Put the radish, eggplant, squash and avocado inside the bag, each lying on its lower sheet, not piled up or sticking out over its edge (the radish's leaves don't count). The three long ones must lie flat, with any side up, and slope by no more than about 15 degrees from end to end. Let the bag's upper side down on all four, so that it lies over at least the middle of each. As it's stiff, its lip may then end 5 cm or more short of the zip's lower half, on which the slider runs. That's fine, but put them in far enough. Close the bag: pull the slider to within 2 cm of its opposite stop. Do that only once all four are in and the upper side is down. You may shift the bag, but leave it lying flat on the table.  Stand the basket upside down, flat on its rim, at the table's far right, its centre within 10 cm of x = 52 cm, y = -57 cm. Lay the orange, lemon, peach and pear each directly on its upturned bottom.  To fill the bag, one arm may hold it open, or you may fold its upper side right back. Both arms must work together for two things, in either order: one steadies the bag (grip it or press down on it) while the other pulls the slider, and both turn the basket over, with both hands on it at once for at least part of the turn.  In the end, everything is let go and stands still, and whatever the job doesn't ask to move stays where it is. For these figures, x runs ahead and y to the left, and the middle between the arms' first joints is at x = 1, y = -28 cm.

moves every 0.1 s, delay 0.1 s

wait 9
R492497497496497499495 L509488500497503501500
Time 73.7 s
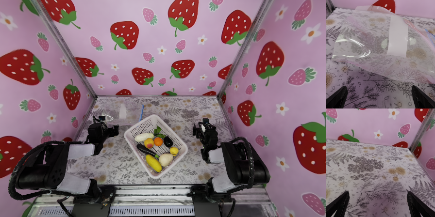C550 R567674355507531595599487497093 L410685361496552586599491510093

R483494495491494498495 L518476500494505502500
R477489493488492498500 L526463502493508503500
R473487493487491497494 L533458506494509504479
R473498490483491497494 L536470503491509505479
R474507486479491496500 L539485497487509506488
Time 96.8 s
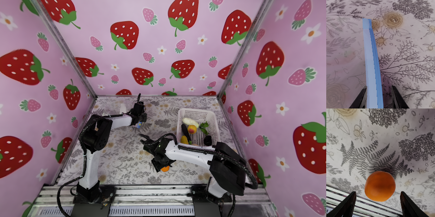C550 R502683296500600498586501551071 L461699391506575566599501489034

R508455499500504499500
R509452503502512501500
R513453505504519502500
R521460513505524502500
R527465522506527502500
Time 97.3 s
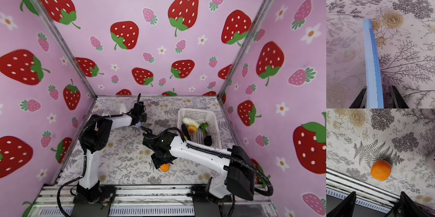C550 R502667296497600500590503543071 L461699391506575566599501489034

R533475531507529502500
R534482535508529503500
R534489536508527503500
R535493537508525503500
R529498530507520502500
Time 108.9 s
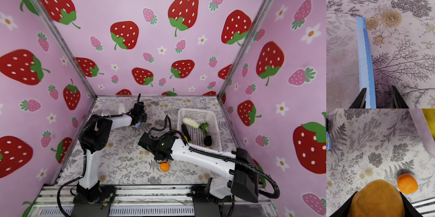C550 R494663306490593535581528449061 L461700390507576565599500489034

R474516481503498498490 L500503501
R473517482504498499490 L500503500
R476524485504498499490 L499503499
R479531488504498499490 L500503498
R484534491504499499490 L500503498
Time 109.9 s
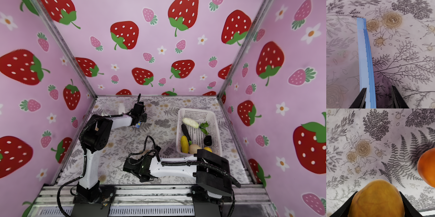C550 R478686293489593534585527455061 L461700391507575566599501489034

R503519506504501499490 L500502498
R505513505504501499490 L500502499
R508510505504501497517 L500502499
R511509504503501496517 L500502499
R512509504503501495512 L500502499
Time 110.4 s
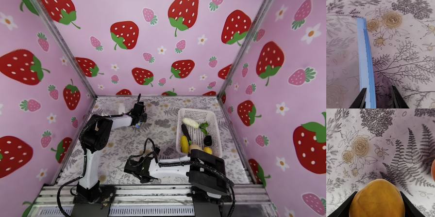C550 R476691293485593535584530455071 L461700391507575566599501489034

R513509503503501495500 L500502499
R514495500503501495500 L500502498
R515480496503501495500 L500502498
R515466492502500495500 L499502498
R510465494502500497500 L499502498
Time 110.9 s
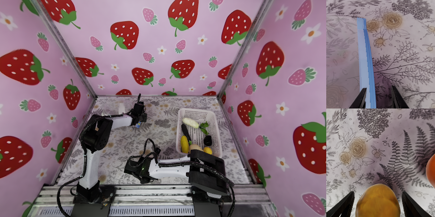C550 R477690292488593535585528455077 L461700391507575566599501489034

R510457501 L499502498
R515456507503499498500 L500502498
R518455509503499497500 L500502498
R524458516504491496500 L500502498
R529463523505484494500 L500502498
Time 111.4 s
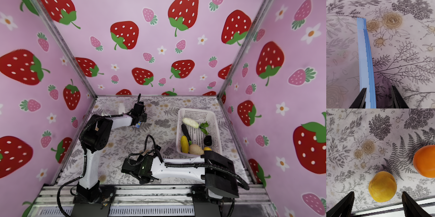C550 R478676292486593535585529457077 L461700391507575566599501489034

R537470530505478492500 L500502498
R540477530505474491500 L500502498
R532487520503478491500 L499502498
R528490518502476492500 L499502498
R527490519502474493500 L499502498
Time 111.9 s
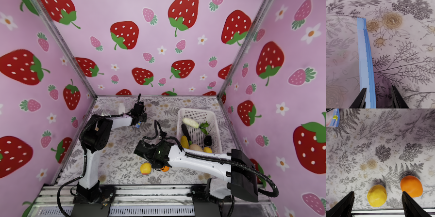C550 R489665304484591538593527476077 L461700391507575566599501489034

R524492514501478494500 L500502498
R525489518502478496500 L500502498
R524489519502476497500 L500502498
R524492517501478497500 L499502498
R526492521502478498500 L499502498
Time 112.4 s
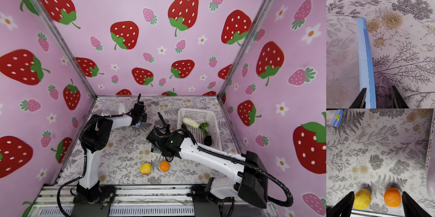C550 R500662313482592536598520497077 L461700391507575566599501489034

R525494520502477498500 L500502498
R528496523502477498500 L500502498
R520496516502481500500 L499502498
R518495516503480500500 L499502499
R519495517503479501500
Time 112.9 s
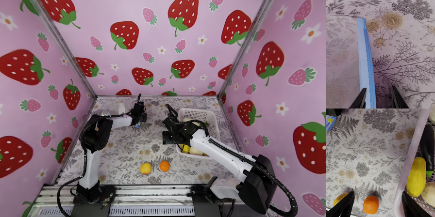C550 R513661324481593533598515514077 L461700391507575566599501489034

R526495523504479500500 L500501499
R519495518504483501500 L500501499
R516495518504481501500 L499501499
R516495520504479501500
R523495527503479501500
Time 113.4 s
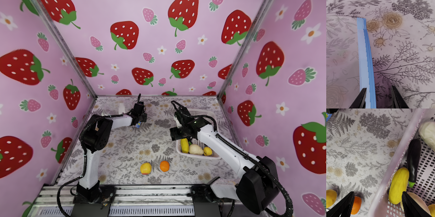C550 R524661332478593531594512530077 L461700391507575566599501489034

R516495522503483501500
R514495520503481501500
R517496519503479501500
R523495524503478501500
R518496518502483501500
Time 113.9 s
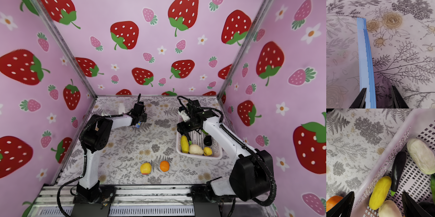C550 R535661343475592529589509545077 L461700391507575566599501489034

R516497516502481500500
R517498517502479500500
R523499522502478500500
R528503524502478500500
R525505521501477500500
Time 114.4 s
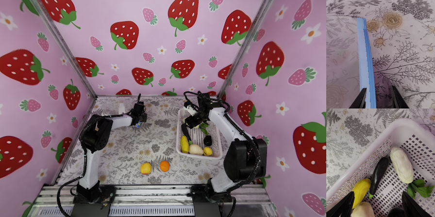C550 R546661354474593527580505560077 L461700391507575566599501489034

R520505517501477501500
R513503511501481502500
R509503506501483503500
R506503504500485503500
R505503505500486503500
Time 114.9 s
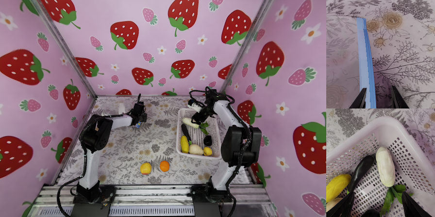C550 R556664363473593524567501574077 L461700391507575566599501489034

R505504504500488503500
R503503501499490503500
R502502500499492504500
R501501500499493504500
R502502500499493504500
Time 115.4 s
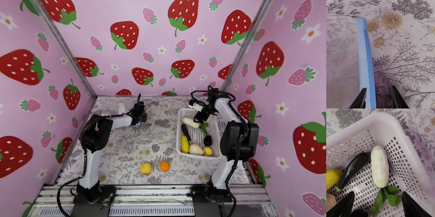C550 R559665366472594522559499581077 L461700391507575566599501489034

R502502501499493504500
R500502499499494504500
R498501497499496505500
R496499495498497505500
R496499495498498505500
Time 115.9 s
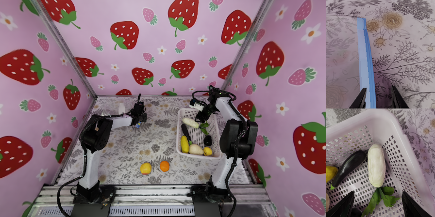C550 R561666368472594521554498584077 L461700391507575566599501489034

R496499495498498505500
R496499496498498505500
R496499496498499504500
R497500498499499503500
R498500498
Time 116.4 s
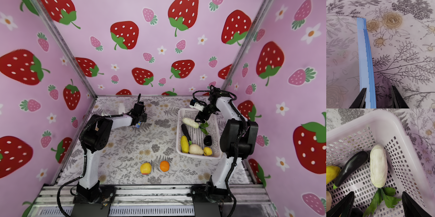C550 R560666367469593519553500585077 L461700391507575566599501489034

hold
hold
hold
hold
R499516501 L500500500500500500466
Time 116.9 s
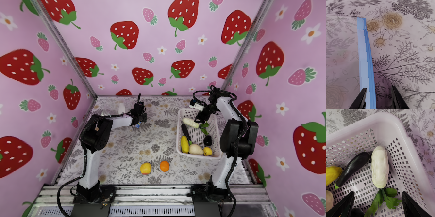C550 R560666367467592519553501585077 L461700391507575566599501489034

R496530502500499500500 L500500500500500500466
R495540503 L503501499500501499486
R493545506 L503501499
R492544510 L503501499
R493532510503499499500 L503501499
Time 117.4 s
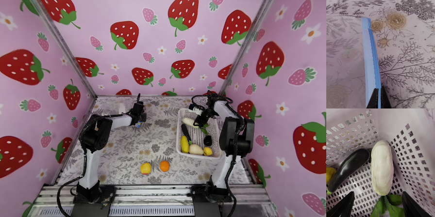C550 R560676366467593516553504585077 L460700392505575566599502490004

R491528510504499499500 L503501499
R490526510504499499500 L503501499
R491524508503500500500 L502501499
R492523506 L502501498
R493515505501500500493 L502501498
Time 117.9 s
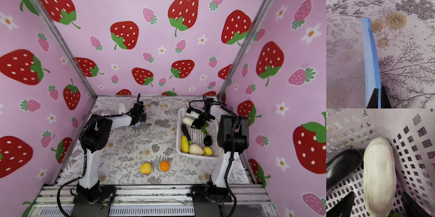C550 R558689369467593517552503586077 L460700392505575566599502490004

R494509503501500500493 L502501499
R493505502501500500486 L502501499
R494503501501500500486 L502501499
R494503500501500500486 L502501499
R494504499500500500486 L502501499
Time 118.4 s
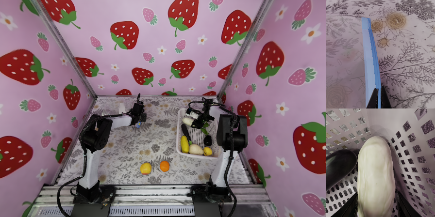C550 R558691370467593518552502586057 L460700392505575566599502490004

R496489498500500500486 L502501499
R500473497500500500486 L502501499
R502460496500500500486 L502501499
R503446498502500499493 L502501499
R504437499503500499493 L502501499
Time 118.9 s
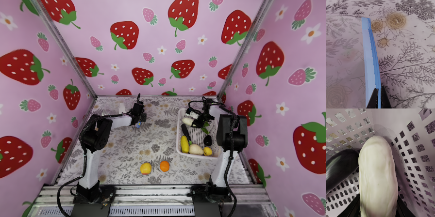C550 R558689368466593516552504585047 L460700392505575566599502490004

R505437498504500499493 L502501499
R504451496 L502501499
R503460493 L502501499
R502466493 L502501499
R503465495 L502501499
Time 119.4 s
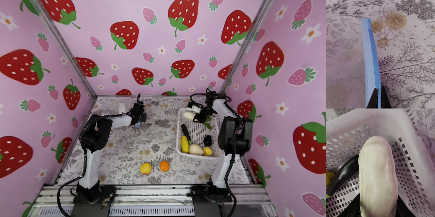C550 R558674369467593517552503585047 L460700392505575566599502490004

R503466497 L502501499
R503468497 L502501499
R503470497 L502501499
R503471497 L502501499
R503472497503499499490 L502501499
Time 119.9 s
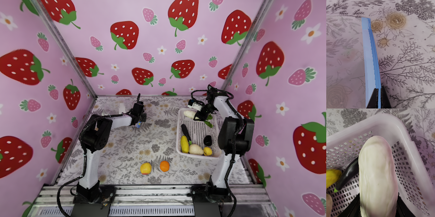C550 R558668369466593516552504585047 L460700392505575566599502490004

R503472498503499499490 L502501499
R503473498504499499490 L502501499
R503478498503500499490 L502501499
R503482497 L502501499
R503482498503500499490 L502501499
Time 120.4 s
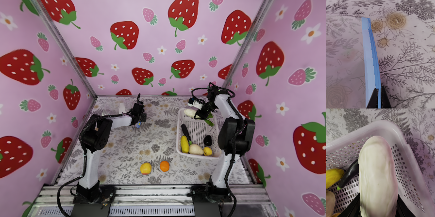C550 R558665369466593516552504586047 L460700392505575566599502490004

R503482499504500499490 L502501499
R503482500504500499490 L502501499
R503484500504500499490 L502501499
R503487500504500499490 L502501499
R503493499 L502501499
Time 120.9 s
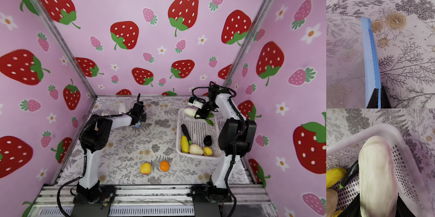C550 R558661368466593517551503586047 L460700392505575566599502490004

R502499500 L502501499
R502504500 L502501499
R501505500 L502501499
R501505500 L502501499
R501504500 L502501499
R501504500 L502501499
R501504500 L502501499
R501504500 L502501499
R500504500 L502501499
R500504500 L502501499
R500504500 L505483495499500493498
R500504500 L508465492498500487498
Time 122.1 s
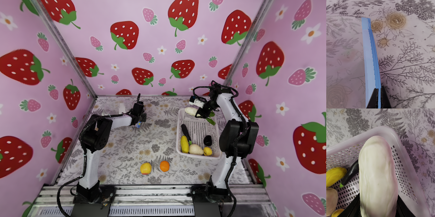C550 R558659368467592519552501586047 L460700392505575566599502490004

R500504500 L516451484497500481498
R500503500 L522437481498500479498
R500502501 L526428481501499478498
R500502501 L530420484506498478498
L523426498510497482498
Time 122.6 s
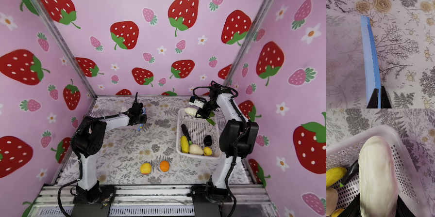C550 R558660368467592519552501586047 L466694378518582554598484490003

L523421502513496482498
L515429514515495486498
L519424508516495484498
L516429513517495487498
L520421506517495484498
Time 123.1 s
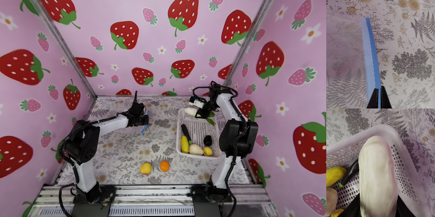C550 R558660368467593519552501586047 L473686369528583549596472493003

L516426513518495486498
L519420506517495483498
L515427512517495485498
L519423504516495483498
L515429510517495485498
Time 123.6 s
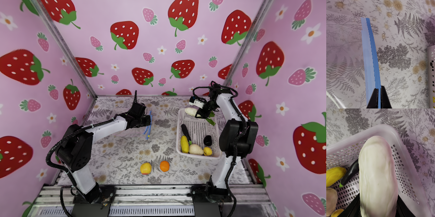C550 R558660368467593519552501586047 L479677363534581548593464495003

L519423502516495482498
L514428509517495484498
L517421502516495480498
L513427508517495483498
L517420501516495479498
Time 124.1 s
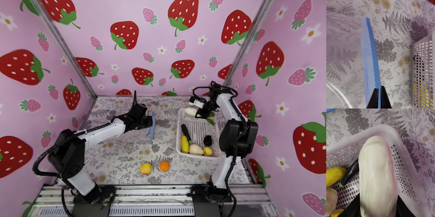C550 R558660368467593519552501586047 L485670356541578548589455497003

L514426508517495482498
L512418501516495477498
L508424508516495480498
L506429513517495482498
L509420508517495478498
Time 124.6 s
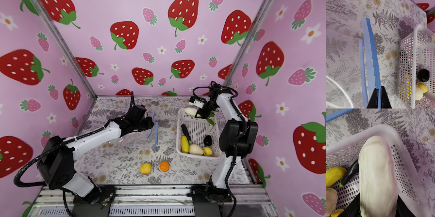C550 R558660368467593519552501586047 L488662349548574547584445501003

L508426509517495480498
L507428511518496482498
L497418515518495476498
L496425518518496479498
L498427518518496481498
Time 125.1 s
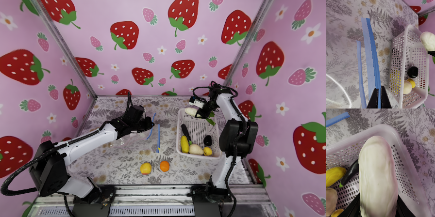C550 R558660368467593519552501586047 L488657345554571546578438504003

L502431522520496484498
L494423519519496478498
L494423519519496479498
L494425520520495481498
L500429521521496484498
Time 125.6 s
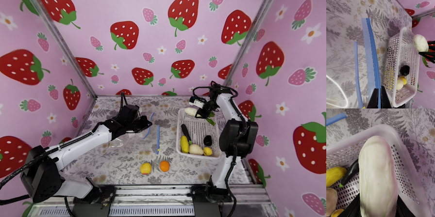C550 R558660368467593519552501586047 L485653345559567546572431508003

L502436520520496487498
L502438520520497488498
L502438520521497488498
L502440519520497489498
L503448518518497490498
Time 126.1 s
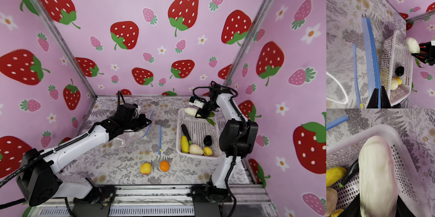C550 R558660368467593519552501586047 L485647345562562549568427505003

L503461517514498492498
L504474514510498495498
L503486509506499497498
L502493505504499499498
L502498503
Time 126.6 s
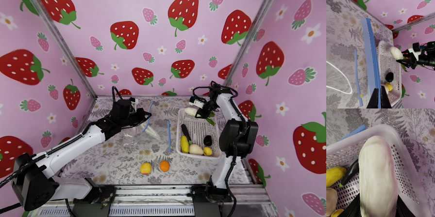C550 R559660368467593519552501586047 L486636349565550557562422497003

hold
L501502500
L501503500
L500503500
L500503500
L501503500
L501503499
L500503500
L500503500
L500502500
L495499500499501498498
